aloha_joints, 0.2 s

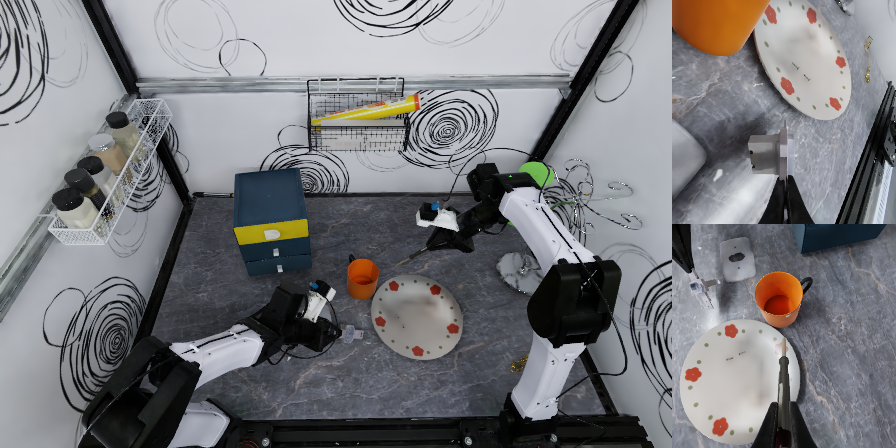R joints 4 111 105 -78 -36 -80, 382 -172 208, 4 59 -80, 100 -7 0, 9. L joints -32 78 26 4 32 -18, 216 63 80, 20 -76 -62, -52 -62 59, 4. Camera -119 74 886, 64 -1 -77, -1 -100 1
[-0.567, 1.356, 0.455, 0.076, 0.561, -0.320, 0.04, 0.075, 1.944, 1.838, -1.353, -0.633, -1.389, 0.10]

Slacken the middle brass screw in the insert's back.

[-0.437, 1.444, 0.504, -0.037, 0.788, -0.650, 0.00, 0.074, 1.956, 1.854, -1.374, -0.632, -1.388, 0.00]
